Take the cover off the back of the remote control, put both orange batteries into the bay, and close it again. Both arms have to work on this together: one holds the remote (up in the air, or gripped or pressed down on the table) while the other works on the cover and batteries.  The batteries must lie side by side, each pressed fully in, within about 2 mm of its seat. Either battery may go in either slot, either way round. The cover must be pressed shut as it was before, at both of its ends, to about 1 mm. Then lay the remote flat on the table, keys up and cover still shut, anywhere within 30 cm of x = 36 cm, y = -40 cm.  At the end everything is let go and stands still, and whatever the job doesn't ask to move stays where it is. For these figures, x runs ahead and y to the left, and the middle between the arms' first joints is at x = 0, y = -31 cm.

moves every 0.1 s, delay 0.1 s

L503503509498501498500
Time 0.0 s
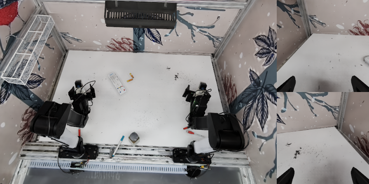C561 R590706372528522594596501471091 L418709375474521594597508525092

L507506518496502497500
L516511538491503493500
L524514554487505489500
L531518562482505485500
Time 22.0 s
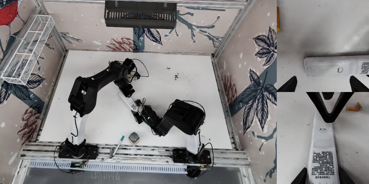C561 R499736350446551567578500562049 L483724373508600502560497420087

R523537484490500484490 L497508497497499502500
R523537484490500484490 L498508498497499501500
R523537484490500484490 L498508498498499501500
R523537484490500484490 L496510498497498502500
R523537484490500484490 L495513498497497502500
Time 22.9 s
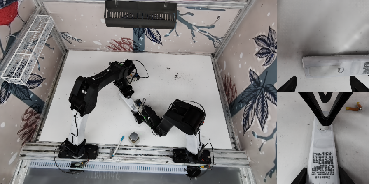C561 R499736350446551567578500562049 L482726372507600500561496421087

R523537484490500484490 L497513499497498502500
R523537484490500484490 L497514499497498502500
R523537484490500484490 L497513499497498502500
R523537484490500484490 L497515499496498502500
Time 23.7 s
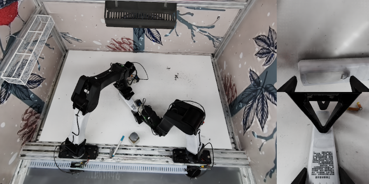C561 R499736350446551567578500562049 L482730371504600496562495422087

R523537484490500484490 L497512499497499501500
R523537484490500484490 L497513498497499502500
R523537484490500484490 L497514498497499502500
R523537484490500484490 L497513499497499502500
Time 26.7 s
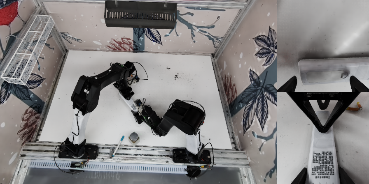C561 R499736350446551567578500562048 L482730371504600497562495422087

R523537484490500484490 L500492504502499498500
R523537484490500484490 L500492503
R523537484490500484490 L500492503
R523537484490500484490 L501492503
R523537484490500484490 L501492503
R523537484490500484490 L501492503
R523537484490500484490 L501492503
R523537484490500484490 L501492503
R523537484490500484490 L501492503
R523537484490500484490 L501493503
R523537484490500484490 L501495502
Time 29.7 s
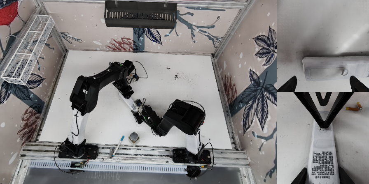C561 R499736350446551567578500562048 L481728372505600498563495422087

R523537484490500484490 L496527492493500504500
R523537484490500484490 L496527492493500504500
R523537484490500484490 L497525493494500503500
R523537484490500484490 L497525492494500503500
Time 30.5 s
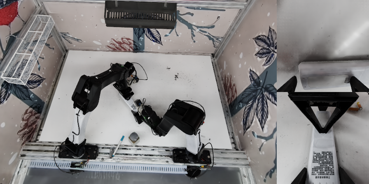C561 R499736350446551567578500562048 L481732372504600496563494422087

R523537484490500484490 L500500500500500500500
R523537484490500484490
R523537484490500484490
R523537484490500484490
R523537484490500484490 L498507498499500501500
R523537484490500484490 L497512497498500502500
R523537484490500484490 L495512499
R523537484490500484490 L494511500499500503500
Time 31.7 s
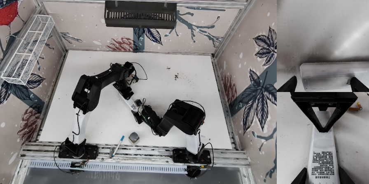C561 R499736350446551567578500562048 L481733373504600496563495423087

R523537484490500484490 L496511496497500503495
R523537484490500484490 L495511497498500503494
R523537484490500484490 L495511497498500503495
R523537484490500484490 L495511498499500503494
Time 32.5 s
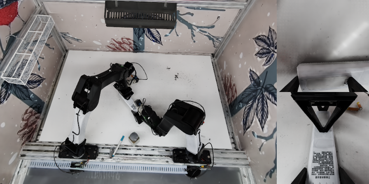C561 R499736350446551567578500562048 L481733372505600494563492423078

R523537484490500484490 L494511498499500504495
R523537484490500484490 L496506497497501501507
R523537484490500484490 L499500497495501498500
R523537484490500484490 L499499498493501496500
R523537484490500484490 L499498499490500493500
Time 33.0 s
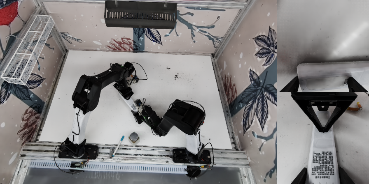C561 R499736350446551567578500562048 L481733372505600494563492423078

R523537484490500484490 L499497499488500491500
R523537484490500484490 L499499498487501491500
R523537484490500484490 L501509491488502495514
R523537484490500484490 L503515486489503498514
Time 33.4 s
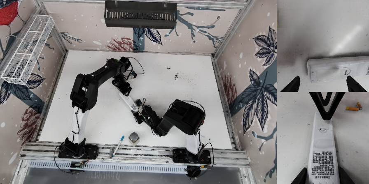C561 R499736350446551567578500562048 L480728375514599491564484425079

R523537484490500484490 L503516486491503499509
R523537484490500484490 L502514489492503500500
R523537484490500484490 L502514490493503500500
R523537484490500484490 L501514491493502500500
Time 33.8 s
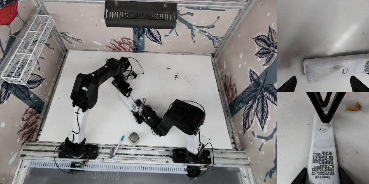C561 R499736350446551567578500562048 L481728374516598487563480425088

R523537484490500484490 L502505492494502500495
R523537484490500484490 L501496493494502501495
R523537484490500484490 L503483492494490504494
R523537484490500484490 L504473492494479507494
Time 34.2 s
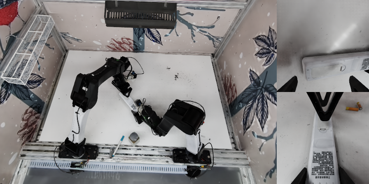C561 R499736350446551567578500562048 L481726374516598486563479425085

R523537484490500484490 L505482488494462511494
R523537484490500484490 L505489486495450514494
R523537484490500484490 L505495486497442514494
R523537484490500484490 L504498487498437514494
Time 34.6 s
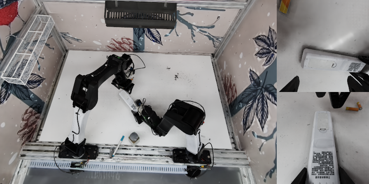C561 R499736350446551567578500562048 L482721373514598488582482446079

R523537484490500484490 L502499492501434512494
R523537484490500484490 L503500495503432510494
R523537484490500484490 L503500496505432508494
R523537484490500484490 L503500497506432506494
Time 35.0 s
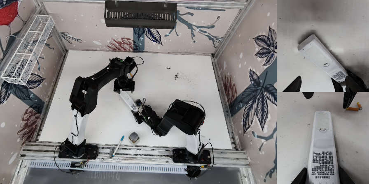C561 R499736350446551567578500562048 L484719369507600495599493511071

R523537484490500484490 L502511499505446504494
R523537484490500484490 L500522500504460503494
R523537484490500484490 L499527501502476504494
R523537484490500484490 L499527500500487504494
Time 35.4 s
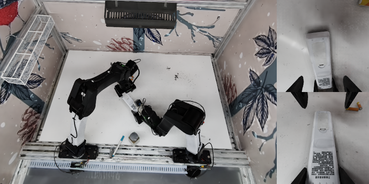C561 R499736350446551567578500562048 L485721368505600502582495557064

R523537484490500484490 L500523500499494504494
R523537484490500484490 L498526496497497505494
R523537484490500484490 L496529493495499506494
R523537484490500484490 L495532491493499507494
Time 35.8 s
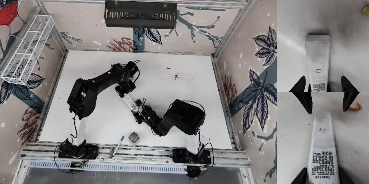C561 R499736350446551567578500562048 L486723369506600505577492563057

R523537484490500484490 L495534491493500508494
R523537484490500484490 L494533490493500508494
R523537484490500484490 L495529491494501507494
R523537484490500484490 L495526491494501506494
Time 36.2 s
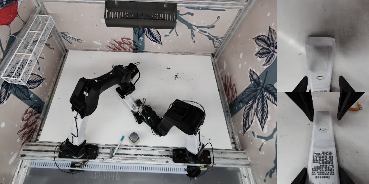C561 R499736350446551567578500562048 L485728369503600502577496564050

R523537484490500484490 L495523491495501506494
R523537484490500484490 L495522491495501506494
R523537484490500484490 L496518492496501505494
R523537484490500484490 L496516492496501505494
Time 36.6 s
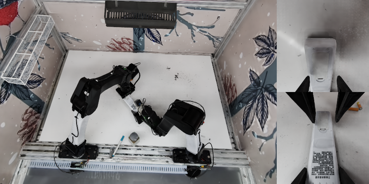C561 R499736350446551567578500562048 L485729369503600501577497564043

R523537484490500484490 L496516492496501505494
R523537484490500484490 L496516492496501505494
R523537484490500484490 L496516492496501505494
R523537484490500484490 L496516492496501505494
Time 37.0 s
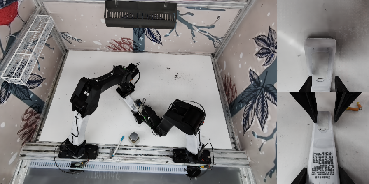C561 R499736350446551567578500562048 L485729369503600501577497564037

R523537484490500484490 L496515492496501505494
R523537484490500484490 L496512493496500504494
R523537484490500484490 L496507496498500502494
R523537484490500484490 L497505496498500502494
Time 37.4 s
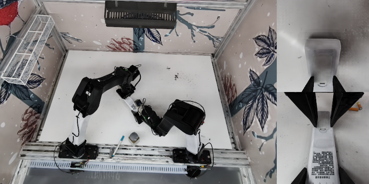C561 R499736350446551567578500562048 L485731367500600500577500563029

R523537484490500484490 L497505497498500501494
R523537484490500484490 L498505497498500501494
R523537484490500484490 L498505498498500501494
R523537484490500484490 L498505497498500501494
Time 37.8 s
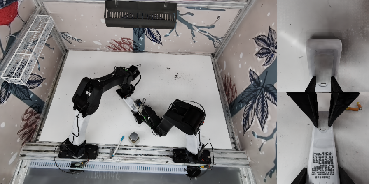C561 R499736350446551567578500562048 L485731367500600500577500563024

R523537484490500484490 L498505498498500501494
R523537484490500484490 L498505498498500501494
R523537484490500484490 L498505498499500501494
R523537484490500484490 L498505498499500501494
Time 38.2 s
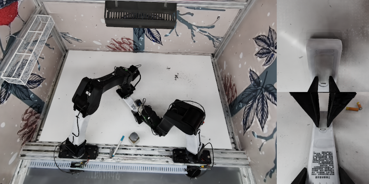C561 R499736350446551567578500562048 L485731367500600499577501563017

R523537484490500484490 L498505498498500501495
R523537484490500484490 L498505498
R523537484490500484490 L498505498
R523537484490500484490 L498505498
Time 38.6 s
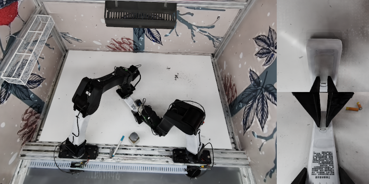C561 R499736350446551567578500562048 L485731367500600499577501563013

R523537484490500484490 L498505498
R523537484490500484490 L498505498
R523537484490500484490 L499505497
R523537484490500484490 L499505497
R523537484490500484490 L499504497
R523537484490500484490 L498505498
R523537484490500485490 L499505498
R523537484490500484490 L499504497
R523537484490500484490 L499504497
R523537484490500484490 L499495498
R523537484490500484490 L499485499
R523537484490500484490 L499473501499515500512
R523537484490500485490 L499461503500529498512
R523537484490500484490 L499463507502547496526
R523537484490500484490 L497470507502559495519
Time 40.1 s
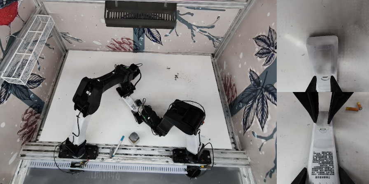C561 R499736350446551567578500562048 L485727367498600497586503551027

R523537484490500484490 L495477507503566495528
R523537484490500484490 L495478509504570494519
R523537484490500484490 L498477512505572492528
R523537484490500484490 L499476513506573492519
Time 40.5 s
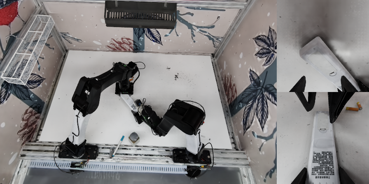C561 R499736350446551567578500562048 L482726368498600495600502493062

R523537484490500484490 L500480514507569491524
R523537484490500484490 L501484515508564491515
R523537484490500484490 L504489513508545491509
R523537484490500484490 L505493511507528492500
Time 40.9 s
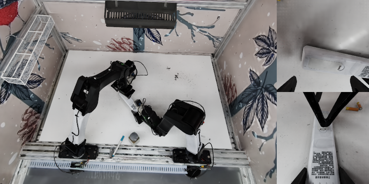C561 R499736350446551567578500562048 L480726370500600495580497441088

R523537484490500484490 L506496508506515494500
R523537484490500484490 L506496508506508494500
R523537484490500484490 L506495509506504494500
R523537484490500484490 L506494508505503495500
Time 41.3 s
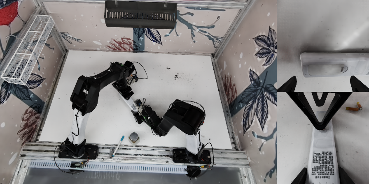C561 R499736350446551567578500562048 L480729370501600496565496424088

R523537484490500484490 L506491508505502495500
R523537484490500484490 L506489508505501495500
R523537484490500484490 L505489507504501495500
R523537484490500484490 L505489507504501495500
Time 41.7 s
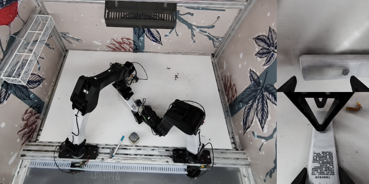C561 R499736350446551567578500562048 L480729371502600497564496423088

R523537484490500484490 L505489506504501495500
R523537484490500484490 L505489506504500495500
R523537484490500484490 L505489506504500495500
R523537484490500484490 L505488506504500495500
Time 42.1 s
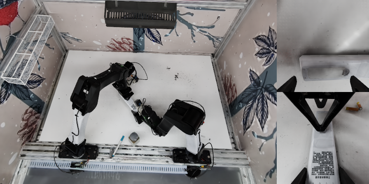C561 R499736350446551567578500562048 L480730371502600497563496423088

R523537484490500484490 L505488507504500495500
R523537484490500484490 L505488506504500495500
R523537484490500484490 L505488506504500495500
R523537484490500484490 L505488506504500495500
R523537484490500484490 L505488506504500495500
R523537484490500484490 L505488506504500495500
R523537484490500484490 L504488506504500496500
R523537484490500484490 L504488506503500496500
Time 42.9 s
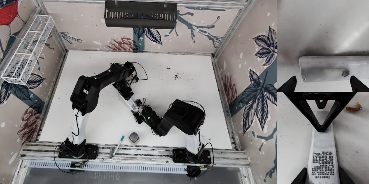C561 R499736350446551567578500562048 L481730371503600497563496423088

R523537484490500484490 L503488505503500496500
R523537484490500484490 L503488505503500496500
R523537484490500484490 L503488506504500497500
R523537484490500484490 L503488506504500497500
R523537484490500484490 L503488505504500497500
R523537484490500484490 L503488505504500497500
R523537484490500485490 L503488505504500497500
R523537484490500484490 L503488505504500497500
R523537484490500484490 L503488505504500497500
R523537484490500484490 L503490504503501497500
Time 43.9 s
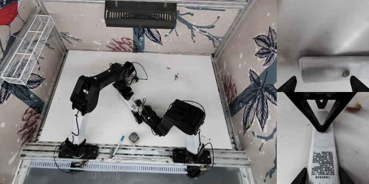C561 R499736350446551567578500562048 L481730371503600497564496423088

R523537484490500484490 L502494503502501498500
R523537484490500484490 L501496502
R523537484490500484490 L500500500499501499500
R523537484490500484490 L500503499
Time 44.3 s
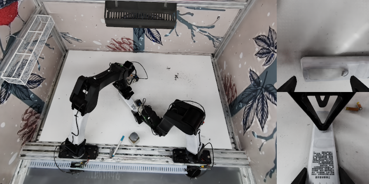C561 R499736350446551567578500562048 L481729372504600498563496423088

R523537484490500484490 L500503500
R523537484490500484490 L500506499498500500500
R523537484490500484490 L499509499497500501500
R523537484490500484490 L499509499
R523537484490500484490 L499511498497500501500
R523537484490500484490 L499514498496500502500
R523537484490500484490 L499514498496500502500
R523537484490500484490 L498517497496500502500
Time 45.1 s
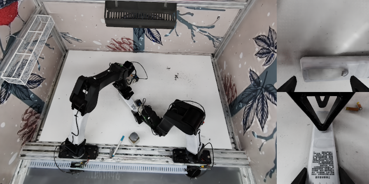C561 R499736350446551567578500562048 L481729371505600498563495422088

R523537484490500484490 L498518497495500502500
R523537484490500484490 L498516497496500502500
R523537484490500484490 L498518496495500502500
R523537484490500484490 L498519496495500502500
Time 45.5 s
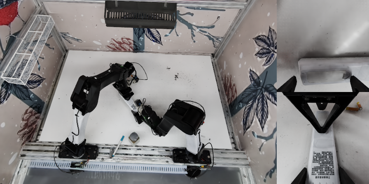C561 R499736350446551567578500562048 L481731371504600497563495422088

R523537484490500484490 L498518496495500502500
R523537484490500484490 L498519496495500502500
R523537484490500484490 L498520496495500503500
R523537484490500484490 L497519496495500503500
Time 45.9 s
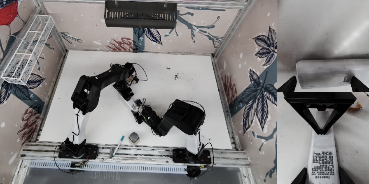C561 R499736350446551567578500562048 L481732371503600495563494423088

R523537484490500484490 L500500500500500500500
R523537484490500484490
R523537484490500484490
R523537484490500484490
R523537484490500484490 L499505500
R523537484490500484490 L498509500499500501500
R523537484490500484490 L496510503500500502496
R523537484490500484490 L494511504
R523537484490500484490 L493511505500500503495
R523537484490500484490 L493510505500500503500
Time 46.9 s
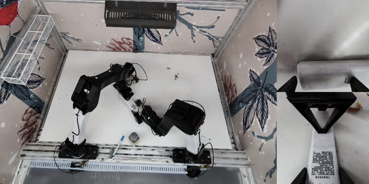C561 R499736350446551567578500562048 L481733372504600496563495423086

R523537484490500484490 L494510503499500503495
R523537484490500484490 L495510502499500503495
R523537484490500484490 L495510502499500503500
R523537484490500484490 L494510503500500503500
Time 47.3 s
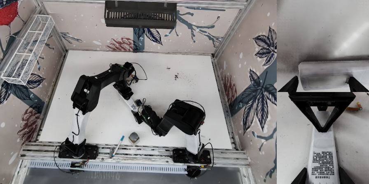C561 R499736350446551567578500562048 L481733372505600496563494423082

R523537484490500484490 L494510503500500504500
R523537484490500484490 L494510503500500504500
R523537484490500484490 L494510501499500504500
R523537484490500484490 L494510500499500504500
R523537484490500484490 L494510499498500504500
R523537484490500484490 L494511498498500504500
R523537484490500484490 L495511498498500503495
R523537484490500484490 L495511498498500503495
R523537484490500484490 L495510499498500504500
R523537484490500484490 L494510500498500504500
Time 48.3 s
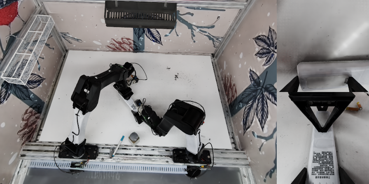C561 R499736350446551567578500562048 L481733371505600496563493423079

R523537484490500484490 L494510500498500504500
R523537484490500484490 L494510500498500504500
R523537484490500484490 L494510500499500504500
R523537484490500484490 L494510500499500504500
R523537484490500484490 L494510500499500504500
R523537484490500484490 L494510500499500504500
R523537484490500484490 L493510500499500504500
R523537484490500484490 L494510500498500504500
R523537484490500484490 L494510500498500504500
R523537484490500484490 L495509500498500504500
R523537484490500484490 L495509500498500504500
R523537484490500484490 L495509500499500504500
R523537484490500484490 L495509500499500504500
R523537484490500484490 L495509500499500504500
R523537484490500484490 L494509500498500504500
R523537484490500484490 L495509500499500504500
R523537484490500484490 L495509500499500504495
R523537484490500484490 L495509500499500504495
R523537484490500484490 L495509500499500504495
R523537484490500484490 L495509500499500503507
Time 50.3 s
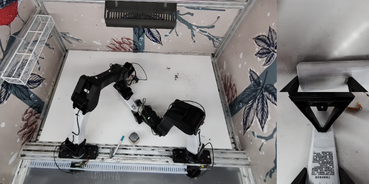C561 R499736350446551567578500562048 L481733371505600495563493423078

R523537484490500484490 L495509500499500504500
R523537484490500484490 L497504500497500499500
R523537484490500484490 L500499500495500495500
R523537484490500484490 L500498500492500493500
R523537484490500484490 L499497501490500492500
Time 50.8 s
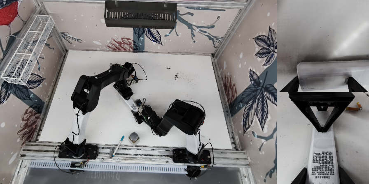C561 R499736350446551567578500562048 L481733371505600495563493423078

R523537484490500484490 L499496501488500489500
R523537484490500485490 L499495500487500487500
R523537484490500484490 L499496500491500491514
R523537483490500484490 L500498500494500494513
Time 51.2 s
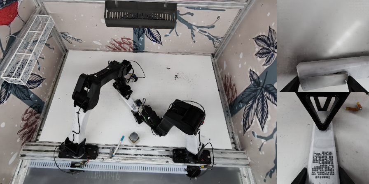C561 R499736350446551567578500562048 L481732372512598485562481424079

R523537484490500485490 L500499500497500497509
R523537484490500484490 L503496499498500497500
R523537484490500485490 L503495499498500497500
R523537484490500485490 L503495499498500497500
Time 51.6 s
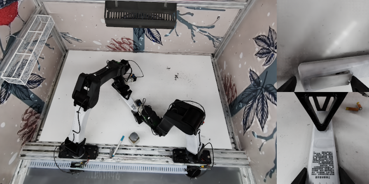C561 R499736350446551567578500562048 L480733372514598483562478425089

R523537484490500484490 L503486499498500497495
R523537483490500484490 L503477499498500497495
R523537484490500485490 L505464499498489501495
R523537484490500484490 L506455498499477504494
R523537484490500484490 L507462495499461508495
